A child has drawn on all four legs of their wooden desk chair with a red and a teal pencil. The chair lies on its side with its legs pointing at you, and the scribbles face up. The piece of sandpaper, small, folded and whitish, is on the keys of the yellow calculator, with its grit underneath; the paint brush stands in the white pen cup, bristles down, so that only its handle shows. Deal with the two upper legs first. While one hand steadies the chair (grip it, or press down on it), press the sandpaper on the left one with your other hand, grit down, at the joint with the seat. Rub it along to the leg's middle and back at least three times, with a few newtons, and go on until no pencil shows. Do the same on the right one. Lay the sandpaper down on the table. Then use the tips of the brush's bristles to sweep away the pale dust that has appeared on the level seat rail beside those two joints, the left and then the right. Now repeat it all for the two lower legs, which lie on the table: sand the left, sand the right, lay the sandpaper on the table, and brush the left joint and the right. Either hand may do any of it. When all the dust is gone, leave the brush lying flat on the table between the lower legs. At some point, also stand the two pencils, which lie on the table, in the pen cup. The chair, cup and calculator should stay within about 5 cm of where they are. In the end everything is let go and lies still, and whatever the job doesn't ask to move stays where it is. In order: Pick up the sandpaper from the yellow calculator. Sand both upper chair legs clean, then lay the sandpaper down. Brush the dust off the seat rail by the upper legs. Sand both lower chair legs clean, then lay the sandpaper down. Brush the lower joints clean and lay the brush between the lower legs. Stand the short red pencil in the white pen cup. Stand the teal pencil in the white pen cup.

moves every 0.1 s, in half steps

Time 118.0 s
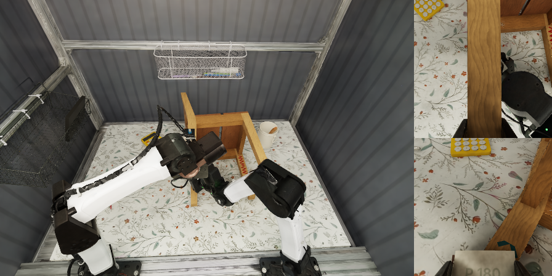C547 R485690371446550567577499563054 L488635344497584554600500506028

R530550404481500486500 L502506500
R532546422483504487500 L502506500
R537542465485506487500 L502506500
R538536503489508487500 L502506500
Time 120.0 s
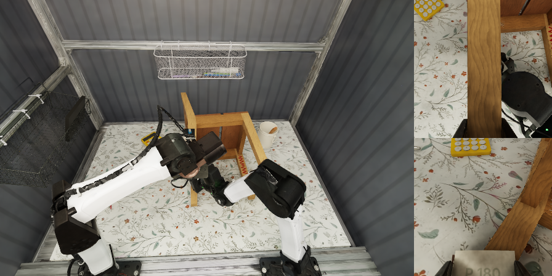C547 R485690373446550567578499563054 L488635344497584554600500506028

R530550404481500486500 L502506500
R532546422483504487500 L502506500
R535542465487506487500 L502506500
R536536503489508487500 L502506500
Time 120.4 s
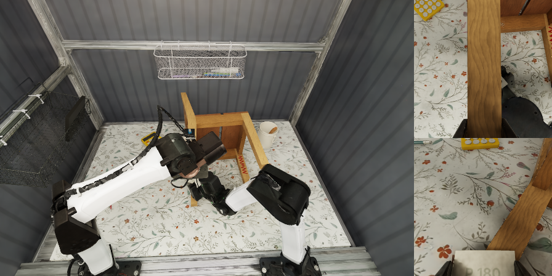C547 R485690364446551567578499563054 L488635344497584554600500506028

R533536541489508487500 L502506500
R527536564489506487500 L502506500
R525538568489504487500 L502506500
R521540564489500487500 L502506500
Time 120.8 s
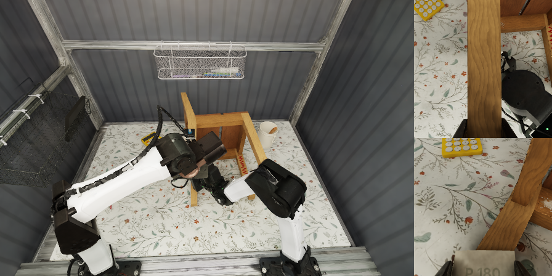C547 R486690375449551570581500559054 L488635344497584554600500506028

R515540561487496487500 L502506500
R513542557487496487500 L502506500
R513544539487494489500 L502506500
R511548519485492489500 L502506500
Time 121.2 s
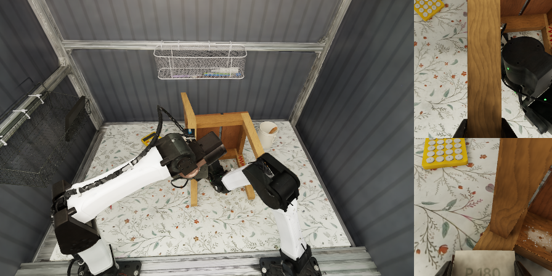C547 R486690386450551570581500559054 L488635344497584554600500506028

R508554479483490489500 L502506500
R506558446481488486500 L502506500
R511556413483490487500 L502506500
R517556387483490487500 L502506500
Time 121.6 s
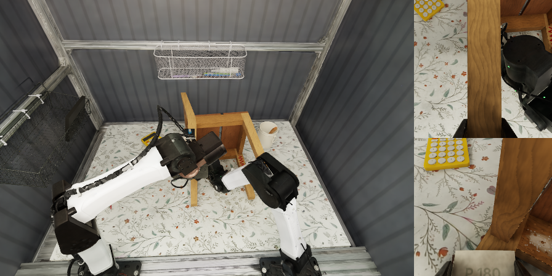C547 R486690387448550569580500560054 L488635344497584554600500506028

R518554379481490484500 L502506500
R520552377481494484500 L502506500
R524552380481496484500 L502506500
R527552388481498486500 L502506500
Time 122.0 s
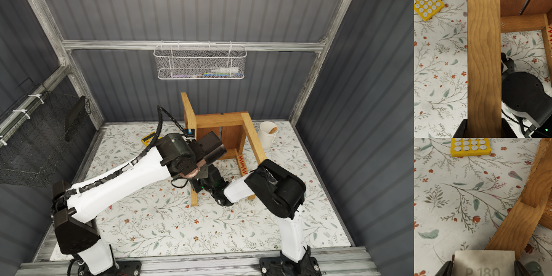C547 R485690371446550567577499563054 L488635344497584554600500506028

R530548404481500486500 L502506500
R534546422483502487500 L502506500
R528530452489504489500 L502506500
R522518474493504493500 L502506500
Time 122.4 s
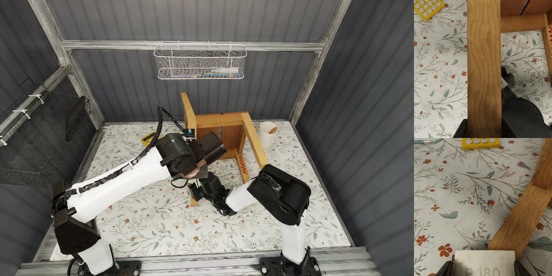C547 R485690363446551567578499563054 L488635344497584554600500506028

R517508489494504496500 L502506500
R512498495496502498500 L502506500
R510494497498502498500 L502506500
R512488497 L502506500
R512482495 L502506500
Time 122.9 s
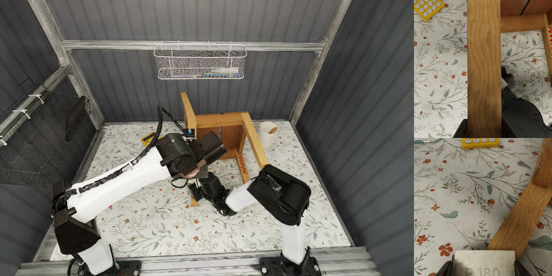C547 R485690363446551567578500563054 L488635344497584554600500506028

R510476495 L502506500
R510472497 L502506500
R508466499 L502506500
R506464500 L502506500
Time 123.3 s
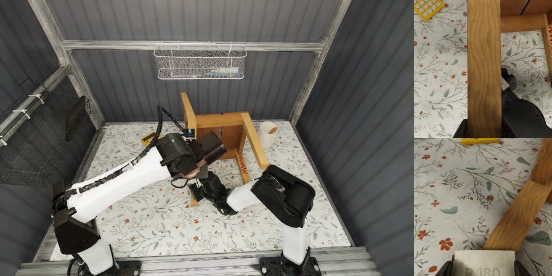C547 R486690362447554566578499563054 L488635344497584554600500506028

R504466502 L502506500
R502470504504502504500 L502506500
R504472504 L502506500
R502472504504502504500 L502506500
